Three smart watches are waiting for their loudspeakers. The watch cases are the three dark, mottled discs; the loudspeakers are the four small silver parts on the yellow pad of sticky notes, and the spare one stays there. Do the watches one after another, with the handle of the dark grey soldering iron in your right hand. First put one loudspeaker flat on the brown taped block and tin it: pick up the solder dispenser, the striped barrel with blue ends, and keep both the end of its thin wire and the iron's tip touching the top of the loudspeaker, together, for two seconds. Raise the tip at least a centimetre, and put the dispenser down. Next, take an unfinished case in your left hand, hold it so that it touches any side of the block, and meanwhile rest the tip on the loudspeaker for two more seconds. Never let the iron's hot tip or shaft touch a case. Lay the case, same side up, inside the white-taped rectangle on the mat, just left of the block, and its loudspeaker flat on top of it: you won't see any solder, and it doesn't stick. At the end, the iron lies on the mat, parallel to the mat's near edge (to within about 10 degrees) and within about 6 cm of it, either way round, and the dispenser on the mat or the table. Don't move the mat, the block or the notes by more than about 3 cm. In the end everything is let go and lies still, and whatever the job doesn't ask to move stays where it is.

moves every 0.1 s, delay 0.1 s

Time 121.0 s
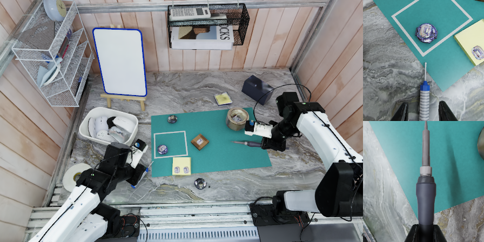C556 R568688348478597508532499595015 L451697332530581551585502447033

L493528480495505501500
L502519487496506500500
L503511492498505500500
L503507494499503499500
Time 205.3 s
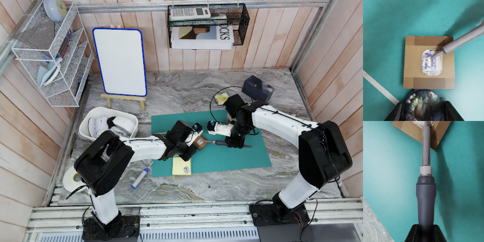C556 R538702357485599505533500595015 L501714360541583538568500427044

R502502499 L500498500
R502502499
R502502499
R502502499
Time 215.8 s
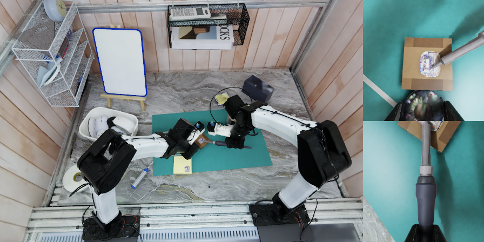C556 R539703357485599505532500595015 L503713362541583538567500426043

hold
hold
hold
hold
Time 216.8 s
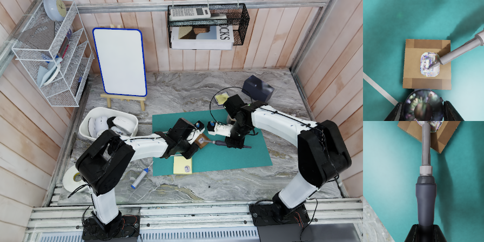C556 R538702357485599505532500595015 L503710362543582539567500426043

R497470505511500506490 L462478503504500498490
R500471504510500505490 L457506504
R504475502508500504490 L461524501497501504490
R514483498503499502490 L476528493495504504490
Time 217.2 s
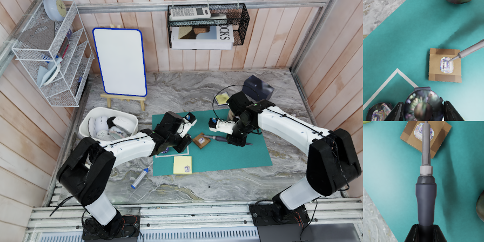C556 R538695358481597514532493594015 L495701366544577546570503428043

R523488494 L486529489494504504490
R532490490498499499490 L490529486492504504490
R536492485497498499490 L489529485491503505490
R538495481495497498490 L489525486492502504490
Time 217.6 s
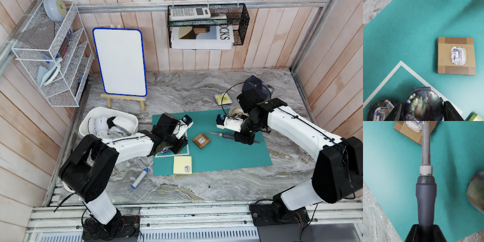C556 R546690358481597516535492593015 L492706366544578544568503427043

R539497478494496498490 L489523486492502504490
R537499476493496498490 L489520487493501504490
R535500476492495498490 L489519487493501504490
R528501477493495499490 L489516487494501503490
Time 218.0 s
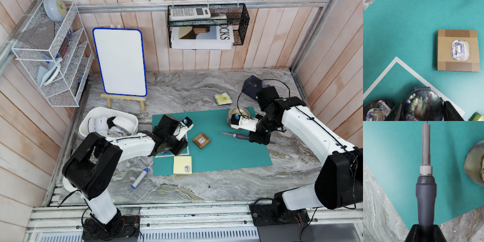C556 R559688355484598513536494593015 L492709366543580542568502427043

R522501480494495499490 L489515488494501503490
R514500483496495500490 L489514488494501503490
R509501486497496500490 L489514488494501503490
R504501489497497501490 L489514488494501503490
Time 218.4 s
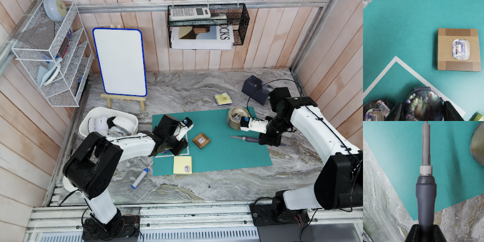C556 R567688352486599508534497594015 L492710366542580542568502427043

R501501491498497501490 L489514488494501503490
R499501492498498501490 L490513488495501503490
R499501493 L492510490495501502490
R498501493 L496506493497501501490
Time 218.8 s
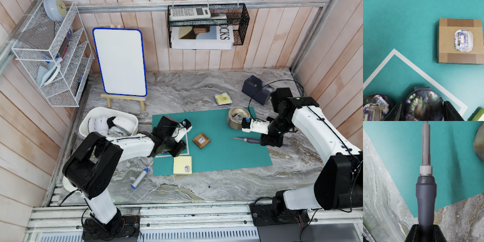C556 R568688351486599507533498594015 L490712364541582539568501426043

R498501494 L498502497
R499501494 L499501498
R499502495
R499502496
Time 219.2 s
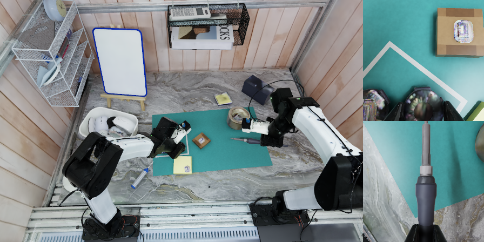C556 R568687350485599507532498595015 L489713363541583537567500426043

R500502498
hold
hold
hold
L501498500500500500514
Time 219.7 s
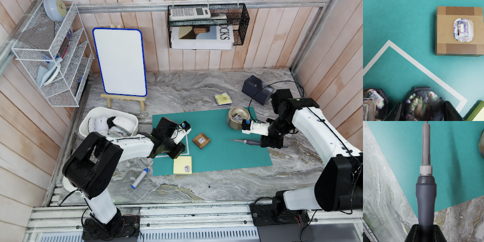C556 R567688350485599506532499595015 L489713362541583537567500426043

L501498500500500500511
L501498500500500500508
L502497500
L502490500
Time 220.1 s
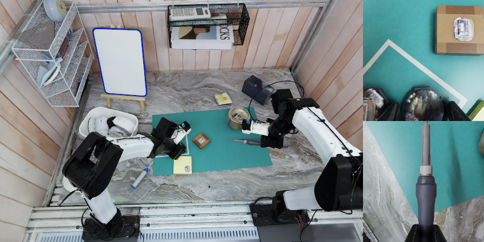C556 R567688350485599506532499595015 L489714362541584537567500426054

L502483501
L504467502
L508450505501500500500
L523451509498501503493
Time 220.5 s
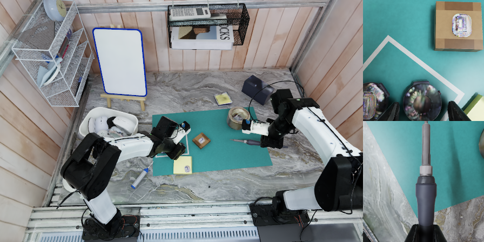C556 R567688350485599506532499595015 L488711362540585535567499426054

L534463509494501508493
L546485507488502514489
L549508502483501520492
L537523499482499521492
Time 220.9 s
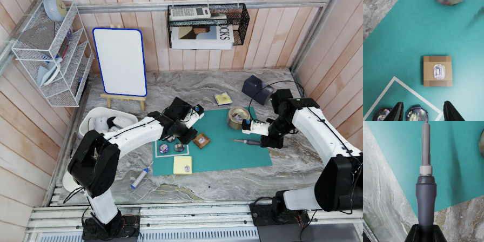C556 R567688350485599506532499595015 L504695369540586532564499423043

L524525496485498520495
L505523492489497515500
L495520493493497511500
L492514493496498508500
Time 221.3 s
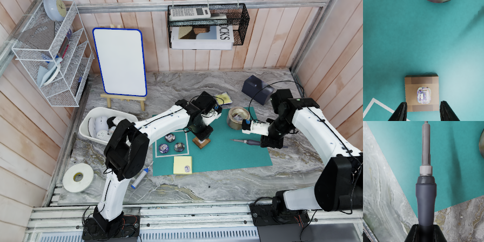C556 R567688350485599506532499595015 L514701370528594520563498422036

L495509497498498505500
L497508499499498504500
L499507500500499503500
L499507500500499503500
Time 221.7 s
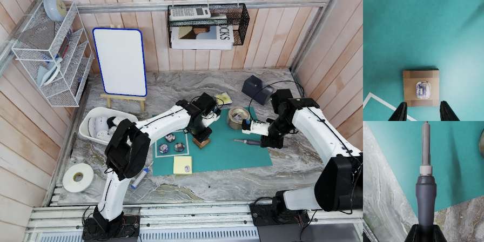C556 R567688350485599506532499595015 L513702368525595518563498423036

L499506500500499503500
L499506500500499503500
L500503500
hold
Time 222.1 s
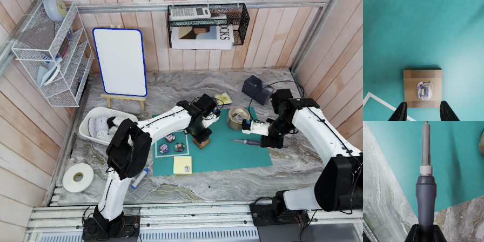C556 R567688350485599506532499595015 L512705368522596517564499423036

L502497501
L502497501
hold
hold
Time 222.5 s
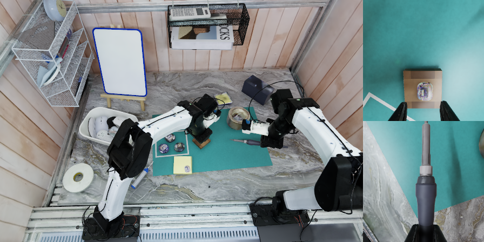C556 R567688350485599506532499595015 L513704369522596518564500423036

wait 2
L501505500500501500500
L502510500500503500500
L502514500
L503518500500503499500
L502518499
L501518499
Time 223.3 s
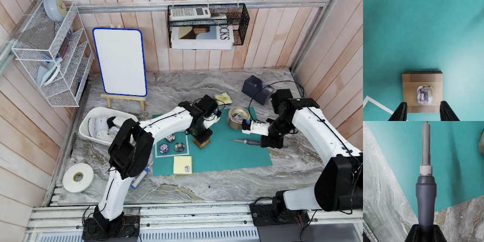C556 R567688350485599506532499595015 L513706369522596518564500423036

L501515499
L501513499
L500510499
L500509499
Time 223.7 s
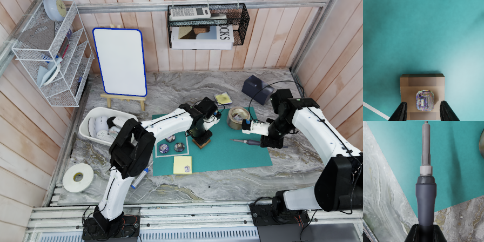C556 R567688350485599506532499595015 L513709369522596518564500423036

L500508498
L499508498
L499508498
L499507498
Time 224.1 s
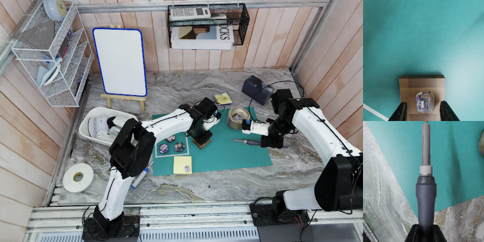C556 R567688350485599506532499595015 L513709369522596518563500422036

L500504499
hold
hold
hold
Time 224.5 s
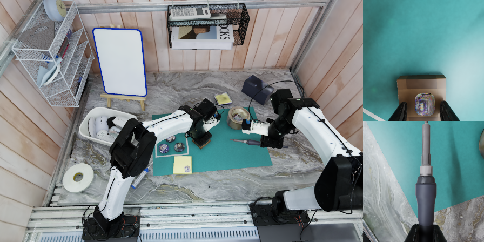C556 R567688350485599506532499595015 L513711369522596518562500422036

hold
hold
hold
hold
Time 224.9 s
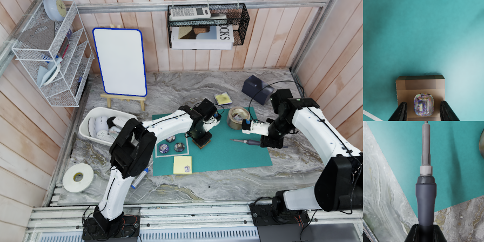C556 R567688350485599506532499595015 L513711369523596518562500422036

L499500500500500501474
L499500500500500501474
L499500500500500501487
L499500500500500501492
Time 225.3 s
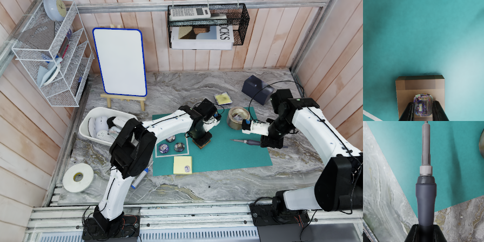C556 R567688350485599506532499595015 L513711369523596518562500422019

L499500500500500501492
L499500500500500501492
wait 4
R495502499501497502490 L500493500
R491505497502494505490 L500487500
R482510494503487509490 L497474500
R475512493504482514490 L494463500502500498490
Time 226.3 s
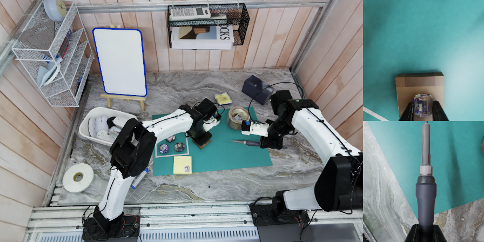C556 R567690349483598505530500595015 L513710368521596516562500421019

R469512493505478517490 L478464498504500496490
R466511495506477519490 L464465495507500494490
R465515495506476520490 L450470494509500492490
R465519495505477520490 L448475498512499490490
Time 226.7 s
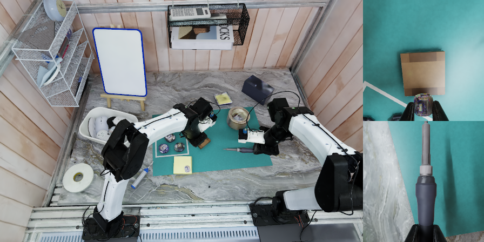C556 R560695345469595502512502599015 L504706364519597515561500421019

R472526497503482516490 L462488501510500491490
R478529500503486512490 L477498502508502493490
R485526503504491508490 L494504505505503494490
R489521505504495506490 L500507503502502496490
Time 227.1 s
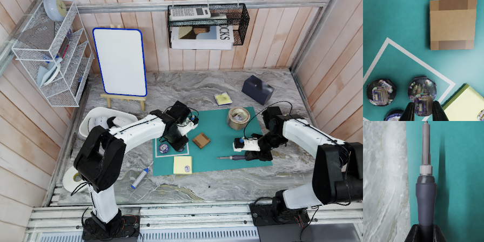C556 R555705343458591496497503600015 L489706361520596519563502422019

R491515506504497504490 L503504504502501496490
R493512505503498504490 L503506504501500497490
R493510503502498503490 L502509502499500498490
R494508501501498503490 L501509501
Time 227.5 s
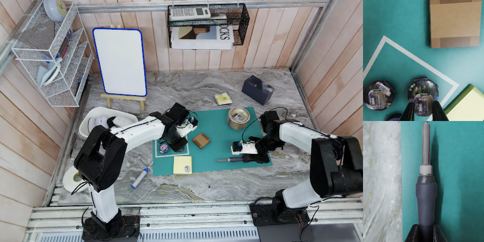C556 R554711344456590497495500600015 L489708361521596519562502421019

R494506500501498503490 L501506501
R494504500500498503490 L502503502
R494502499500498503490 L502501502501500497490
R494501498499498503490 L502500503501500497490
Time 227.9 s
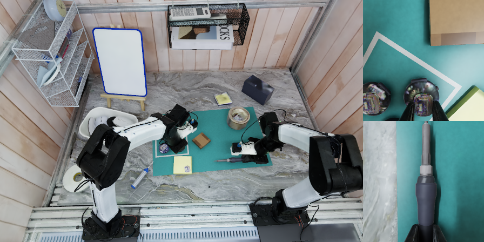C556 R554713344456590498494499600015 L488711361520597517561501421019

R495500498499498503490 L502500503501500497490
R495500497499498503490 L502499503501500497490
R495500497499498503490 L502498503501500497490
R495500497499499502490 L502498502501499497490
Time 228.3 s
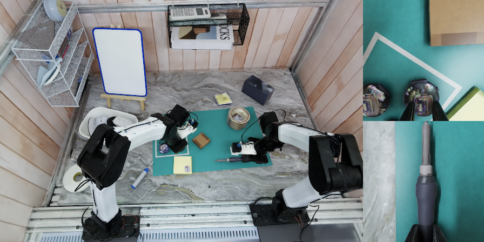C556 R553713345456590499494498600015 L488711361520597517561501421019

R495500497 L501499501
R496500497
R498500497 L501497501
R499501498 L500497501
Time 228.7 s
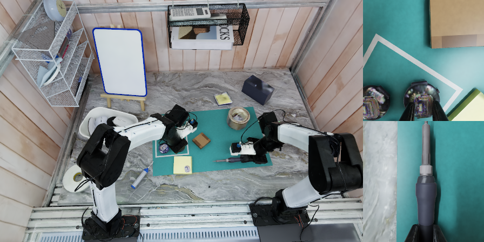C556 R552713344454589498493498600015 L489712361522596517561500421019

R500501498 L500497500
L500498500
L500497500
L500497500
L500497500
L500498500
L500498500
R501500499499500500528 L500497500500500500516
R501499499499500500529 L500497501500500500516
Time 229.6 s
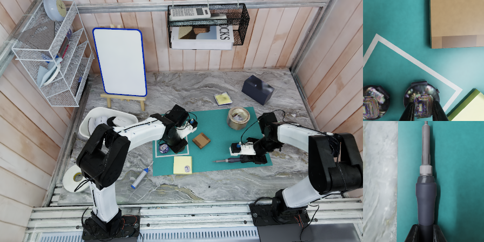C556 R552713344454589498492498600017 L489711361522596517562500421020

R501499499499500500522 L500497501500501500512
R502497502 L500498500
R501489503 L500493500
R501482503 L500487500
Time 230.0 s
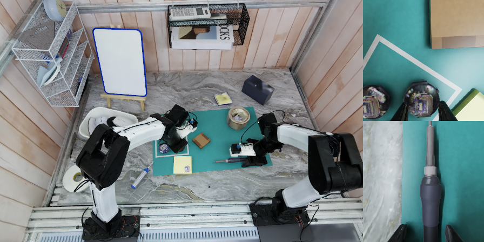C556 R552713343454588496492501600042 L489711361522596518562500421033

R503461507502502499500 L499473499
R504442511503504499500 L499459500
R508438517504508499500 L494451495500500500508
R513446516501512499500 L487451487500500500508
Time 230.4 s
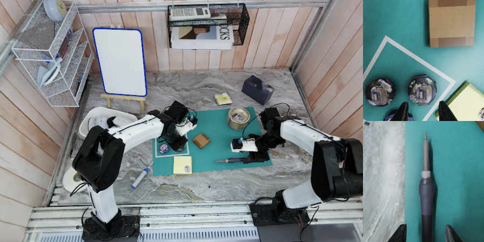C556 R552703345453588498494499600042 L489703361523596518562500421035

R514465509498512499500 L480464480498500502510
R513476507497511499500 L478476478497501502506
R508484504499507499500 L483488483496501503506
R506488505501504499500 L486496486496502503500
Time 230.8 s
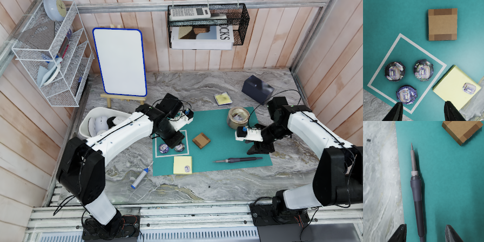C556 R554693348453588501504501600042 L485689358525595522563501422047

R505491506503502499500 L491503489496502503500
R505491507504502499500 L494505492496502503500
R504491508504502499500 L497505494497502502500
R504491508504502499500 L498504496498502502500
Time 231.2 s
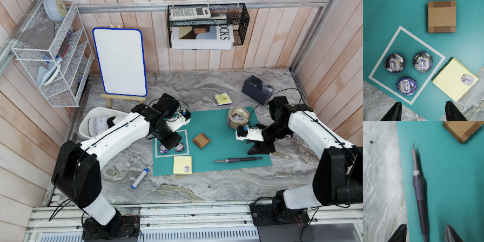C556 R555692347453588500505503600042 L482688356523595520563501422049

R504492507504501499500 L498504497498502501500
R503494505503501499500 L498504497498502501500
R502497502 L499504497
L499503498
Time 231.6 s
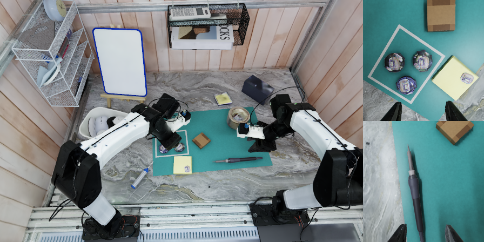C556 R555690349453588503507500600042 L482688355523595519562501422049

L499503498
L500503499
L500502500
hold
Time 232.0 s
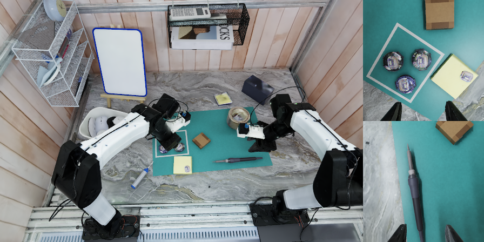C556 R555690349454589503507500600042 L482689355523596518561500421049

hold
hold
hold
hold
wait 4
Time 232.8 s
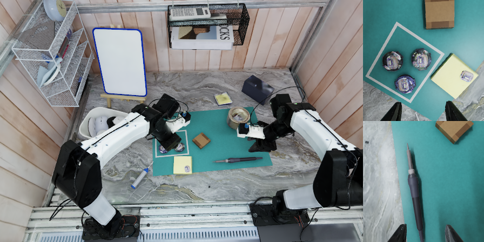C556 R556690349454589503507500600042 L482689355523596517561500421049

hold
hold
hold
hold
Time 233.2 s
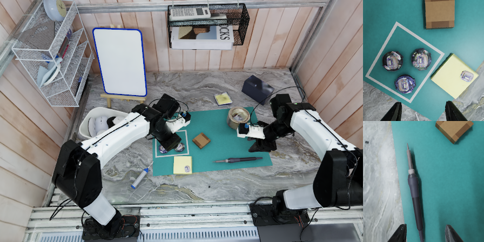C556 R556690349454589503507500600042 L482689355523596517561500421049

hold
hold
hold
hold
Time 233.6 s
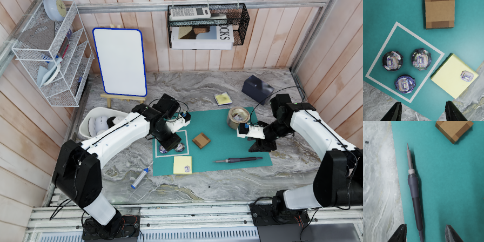C556 R556690349454589503507500600042 L482689355523596517561500421049

done
